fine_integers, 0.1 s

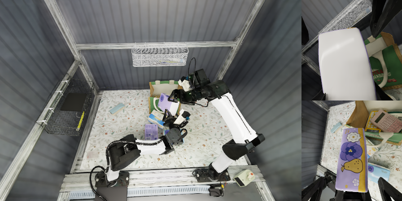R 331 -87 355, 35 54 -76, 19 -84 -51, 90. L 305 -58 283, 99 9 7, 12 -80 -58, 51. Camera -101 66 903, 62 -1 -78, -4 -100 -1
33052,-8722,35478,-25163,-1061,-5324,8958,30479,-5831,28285,-17799,4879,-18618,5052

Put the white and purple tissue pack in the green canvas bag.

34738,-7818,33694,-25554,-894,-5575,9015,30479,-5830,28285,-17799,4879,-18618,3414
